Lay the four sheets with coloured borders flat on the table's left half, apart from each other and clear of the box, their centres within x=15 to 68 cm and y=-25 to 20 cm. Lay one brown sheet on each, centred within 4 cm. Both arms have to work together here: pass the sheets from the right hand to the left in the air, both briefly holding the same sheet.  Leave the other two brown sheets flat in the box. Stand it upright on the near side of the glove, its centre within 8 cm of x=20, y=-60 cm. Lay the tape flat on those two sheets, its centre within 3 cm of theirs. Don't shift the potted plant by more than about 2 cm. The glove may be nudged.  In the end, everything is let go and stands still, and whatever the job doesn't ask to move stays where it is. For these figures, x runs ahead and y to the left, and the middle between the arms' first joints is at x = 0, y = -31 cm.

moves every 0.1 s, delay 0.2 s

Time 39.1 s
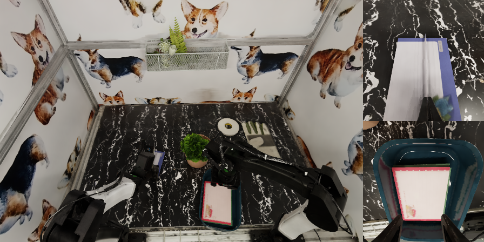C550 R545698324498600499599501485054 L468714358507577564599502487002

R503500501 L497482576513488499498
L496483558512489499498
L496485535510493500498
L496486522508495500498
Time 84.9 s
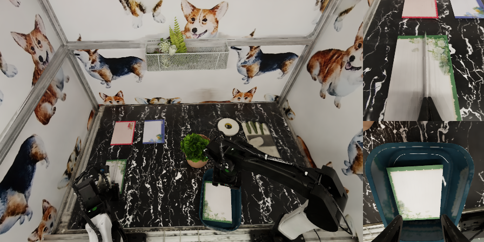C550 R547698324501600499599498484054 L427710334497565576600500504002

R498499500
R498499500
R498499501
hold
L500501499
L500502498
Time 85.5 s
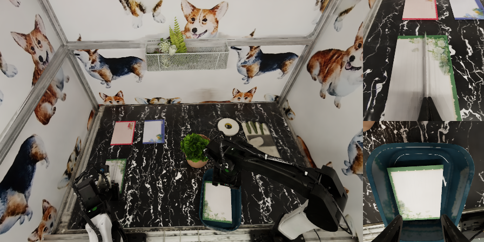C550 R547698324501600500599499484054 L427710335497564576600501504002

L500502498
L500502498
L500502499
hold
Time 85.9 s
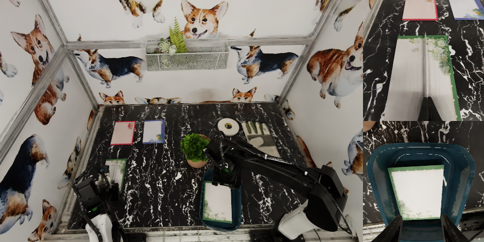C550 R547698324501600499599499484054 L427710335497564577600501504002

L501502499
R500508501 L500506509
R499516502500499500500 L500510519
R499535504500497500500 L498516536
R499551505500496499500 L493514550503498501498
R499552505500495499500 L488507548507496503498
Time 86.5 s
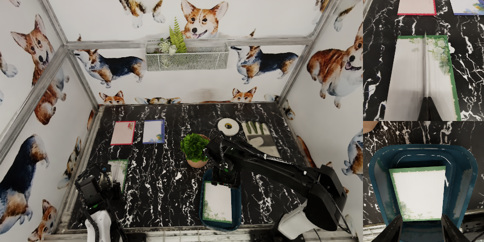C550 R547699325500600500599500483054 L429714337500568573600498502002

R495544508502495501500 L484495543511495505498
R494531508503496503500 L487496526509495504498
R496524507503497503500 L491500517507496503498
R499520503503498502500 L494501511505497502498
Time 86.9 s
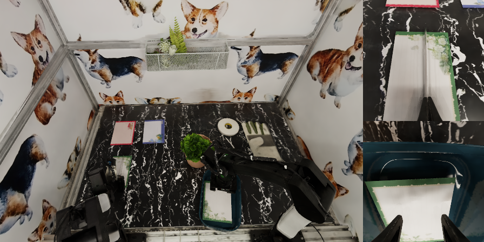C550 R547714325503600497599496486054 L428722347501570572600498501002

R502519499 L496502506502498502498
R503514498 L498502501500498501531
R502510498 L498503499499498501531
R503508498500498499495 L499494499499498501529
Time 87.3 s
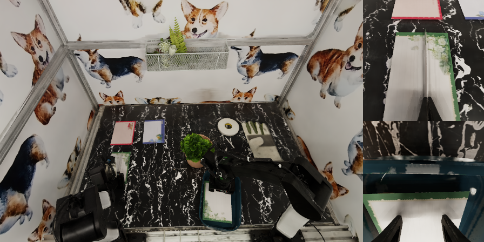C550 R546719327501600499599499486054 L427721350499565576600499503007

R504508497500498499495 L499484500500499500510
R504508497500498498493 L503463499500500500505
R504508497500498498495 L505445500501501500500
R505507497500498498488 L523445494500506500500
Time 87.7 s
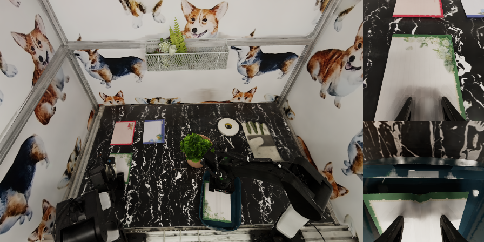C550 R546719327500600500599500486049 L427720349497566575600500504041

R505507497499499498490 L542460482496511499500
R505506497499499498460 L559485470491515497500
R505506497499499498464 L564497465489515497500
R506506496499499497486 L563497465491515498500
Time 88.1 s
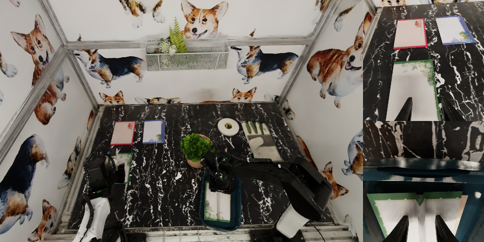C550 R545720327499600501599501487026 L436700350503559580600503494041

R506506495499500497500 L561494465493514500500
R506494496499500497500 L555491464495512500500
R506483497499500497500 L552487464497511501500
R505458497498501497499 L547485464498509501500
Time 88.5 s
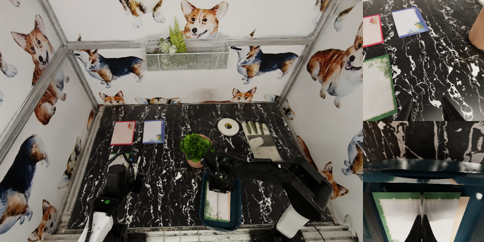C550 R545720327499600501599501488003 L461698339525564573595500468041

R503434497499501497499 L545483463500508500500
R488431497500512499499 L539482465501506500500
R478442491501523500499 L536481467502504499500
R466467481498539498499 L524482478502500499500
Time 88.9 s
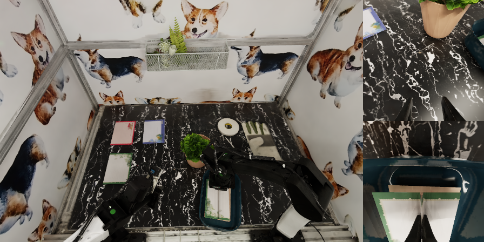C550 R544710328500600500599500487003 L482696324541566563584500445041

R457485476497552497499 L516485487502497499500
R461494481497551497499 L504487500502493498500
R469494487499545498499 L499488505503493498500
R485491494500532499499 L498488506503494498500
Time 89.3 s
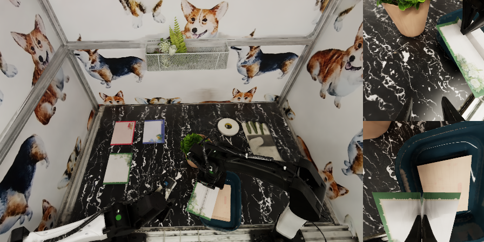C550 R531701324499600500591501458003 L493694313546567558577501437041

R494489498500521499499 L498488505503496498500
R500490498500512499499 L499489504502497498500
R501491498500507499499 L499489504502497498500
R501492498500504499499 L500490504502498498500
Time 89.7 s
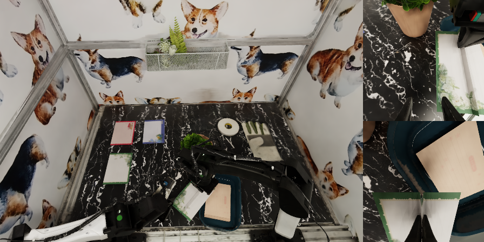C550 R525701322500600499575499434003 L492694314545567560580501440041

R501492498 L500494503
R500493498 L499497501
R501495498
R501497499
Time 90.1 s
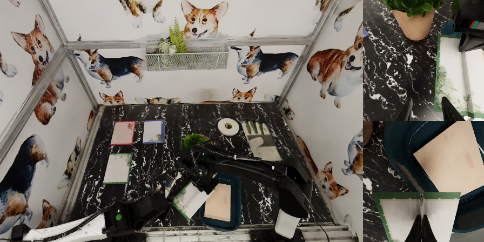C550 R525700321501600499572499431003 L492691314544565562581501441041

hold
hold
hold
hold
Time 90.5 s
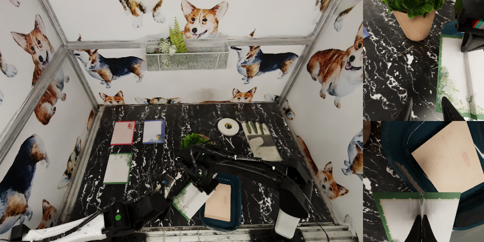C550 R525699321501600498572498430003 L492691315544565562581501441041

L509500496500502500500
L517501491500504500500
L533501483500508501500
L545501478500509500500
L544502484500507498500
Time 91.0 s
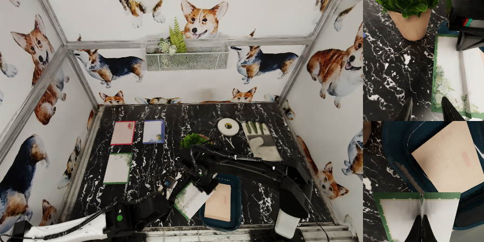C550 R525699321502600499572498430003 L495692312546566560579502438041

L537504491501505495500
L525509501501501494500
L519511506501500494500
L513519508501500497500
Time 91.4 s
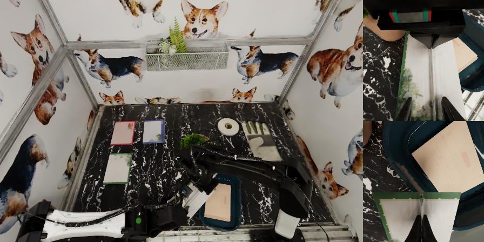C550 R525699321502600499572498430003 L507694307549568554572504431041

L510523508
L506518505500501499489
L504513502499502500489
R498499498 L500512499499502502464
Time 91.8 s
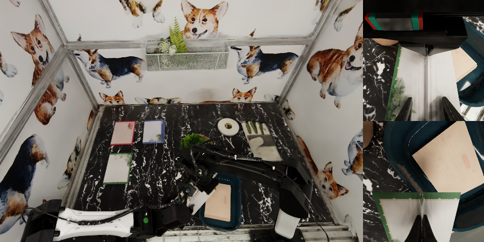C550 R525699321502600500572498430003 L511697309551565556573501432039

R498499498 L498512498499502502469
R498499498 L497512498499502503489
R498500499 L497512498499502502500
R498500499 L497512498499501502500
